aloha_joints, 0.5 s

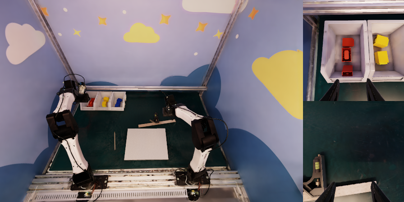R joints 17 104 73 -27 10 13, 435 -204 93, 53 -2 -85, 0 -100 2, 54. L joints 18 127 115 -43 13 16, 546 442 144, 59 -4 -81, -5 -100 1, 43. Camera -156 -26 891, 67 -5 -74, -4 -100 3
[0.322, 2.210, 1.999, -0.752, 0.225, 0.285, 0.44, 0.297, 1.807, 1.272, -0.468, 0.172, 0.234, 0.56]

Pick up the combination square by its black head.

[0.230, 1.900, 1.598, -0.711, 0.164, 0.272, 0.45, 0.363, 2.013, 1.615, -0.837, 0.117, 0.269, 0.56]
